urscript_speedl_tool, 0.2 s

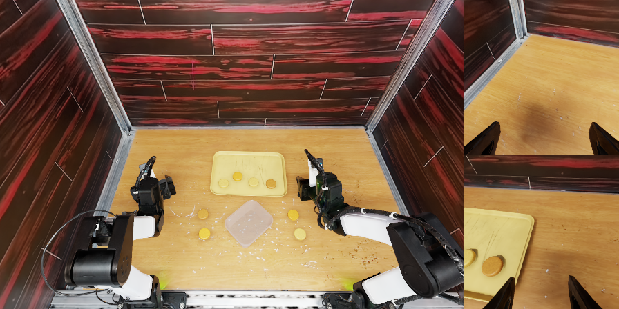R 258 775 502, -12 47 88, 99 1 13, 55. L -296 786 501, -29 41 86, 95 -1 32, 89. Camera 885, -1 78 62, 100 1 0

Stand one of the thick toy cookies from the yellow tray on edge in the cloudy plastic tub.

speedl(in_tool([0.006, -0.272, 0.054, 0.29, -0.50, -0.31]), a=5) # right
rq_move(97) # right
speedl(in_tool([0.000, 0.000, 0.000, 0.00, 0.00, 0.00]), a=5) # left
rq_move(0) # left
